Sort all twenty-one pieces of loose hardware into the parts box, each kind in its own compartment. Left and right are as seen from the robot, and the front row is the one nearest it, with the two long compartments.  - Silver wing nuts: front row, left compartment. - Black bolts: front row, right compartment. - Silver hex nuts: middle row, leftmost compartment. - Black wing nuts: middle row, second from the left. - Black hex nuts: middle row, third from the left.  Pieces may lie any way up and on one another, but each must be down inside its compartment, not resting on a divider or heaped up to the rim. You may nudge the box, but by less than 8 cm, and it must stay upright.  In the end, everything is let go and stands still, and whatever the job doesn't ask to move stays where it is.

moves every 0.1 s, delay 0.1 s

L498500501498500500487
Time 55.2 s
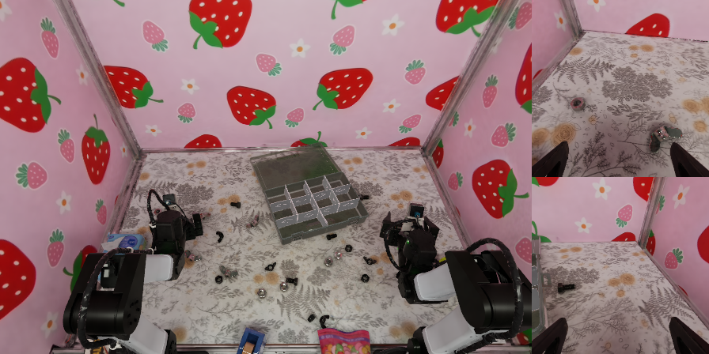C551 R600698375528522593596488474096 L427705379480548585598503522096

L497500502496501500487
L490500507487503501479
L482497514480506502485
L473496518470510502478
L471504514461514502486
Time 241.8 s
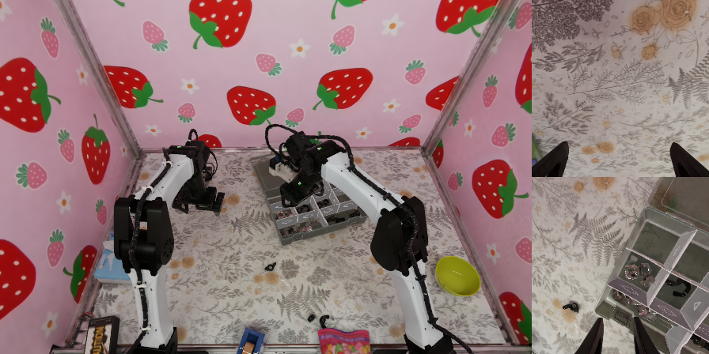C551 R510693380468594508567516573030 L446703380499600500599501489095

R492513451508449480510
R494510456508449481508
R496514458507449482511
R496520457506449482507
R496535456504448482505
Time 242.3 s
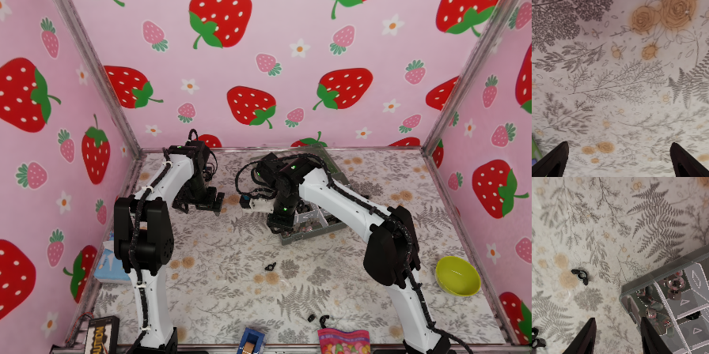C551 R502695362482598504512498599045 L446703380499600500599501489095

R495546457502448483500
R497549466501456485500
R497548476501463488500
R500540489501476491500
R505535495500485492500
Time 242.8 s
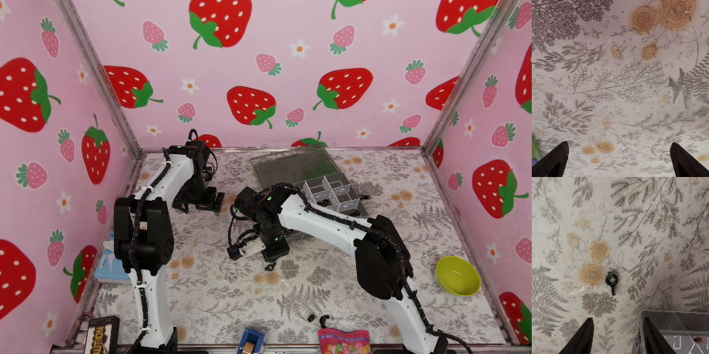C551 R497706347494600502458496591048 L446703380499600500599501489095

R507530498499492493500
R508526498498496493500
R508523497498497492500
R509522496497498492500
R509522496497498492500
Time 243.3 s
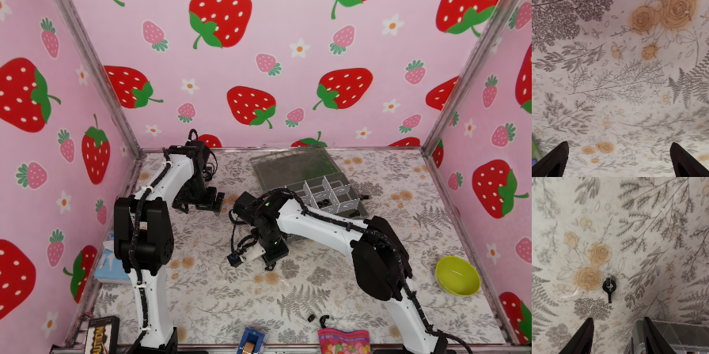C551 R497709347493600504451494587048 L446703380499600500599501489095

R509522496497498492500
R509519496497499493500
R507512496498499495500
R505504496499499497500
R503501497
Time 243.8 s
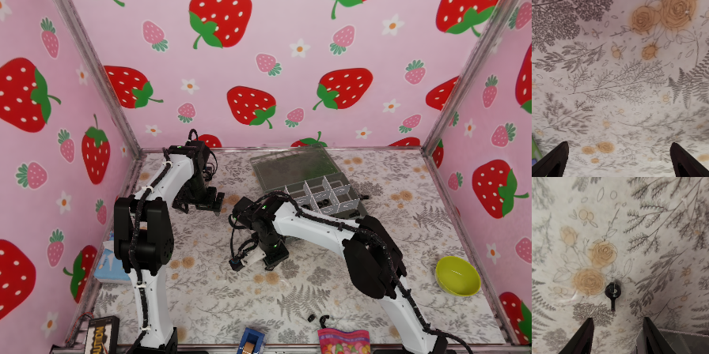C551 R498714347499600502449498586048 L446703380499600500599501489095

R502500497
R502500498
hold
hold
hold
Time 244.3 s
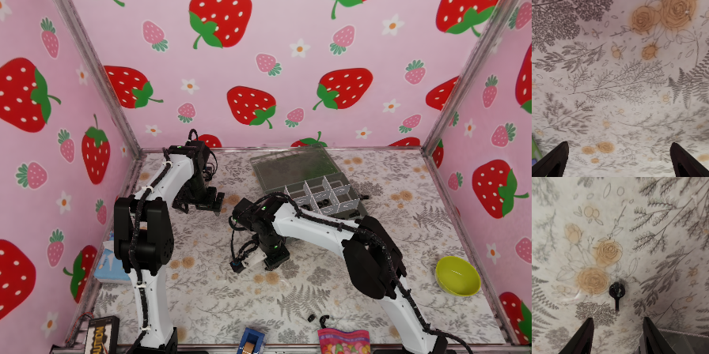C551 R499715346500600501449499586048 L446703380499600500599501489095

hold
R499504499
R499510498
R498522499
R495530501
R493527503
R492521505501501503500
